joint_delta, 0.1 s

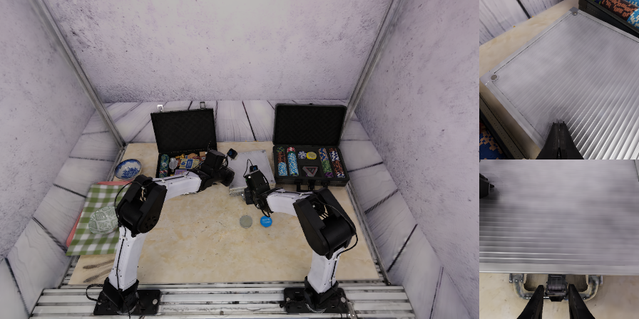R joints 30 104 54 -3 11 15, 399 -125 55, 64 10 -76, 17 -99 0, 23. L joints -33 128 88 -1 4 4, 490 -27 78, 60 -48 -64, -64 -77 -2, 0. Camera -133 -58 884, 65 0 -76, -1 -100 0

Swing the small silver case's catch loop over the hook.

R501499495514504504514 L499513492472503500500
